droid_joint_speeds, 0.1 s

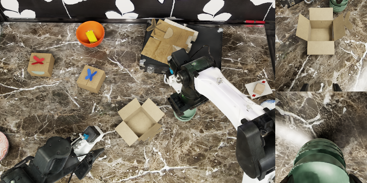R joints 26 111 87 -68 0 -4, 320 -146 75, -4 -2 -100, 50 -87 0, 67. L joints -43 37 31 -35 4 4, 168 131 156, 50 -57 -65, -75 -66 0, 29. Camera -1 -3 939, 40 2 -92, 1 -100 -2

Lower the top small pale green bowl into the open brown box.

[0.00, 0.00, -0.02, 0.02, 0.00, 0.00, 0.32, 0.00, 0.00, 0.00, 0.00, 0.00, 0.00, 0.68]
